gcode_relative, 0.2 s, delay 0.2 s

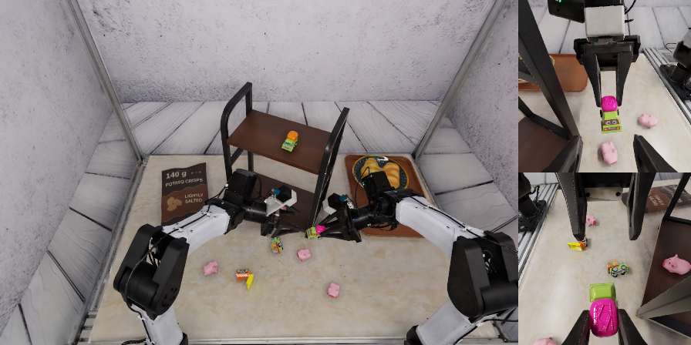R 301 -100 158, 0 85 -53, 100 -5 -7, 24. L 308 -16 191, -5 -95 -32, -100 4 4, 46. Camera -147 86 893, 67 0 -74, -1 -100 0

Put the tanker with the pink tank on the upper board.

T1 G91 G1 X-0.2 Y-0.1 Z-0.4 A0.1 B0.3 C-0.1 S12.7
T2 G91 G1 X0.0 Y0.0 Z0.0 A0.0 B0.0 C0.0 S46.2
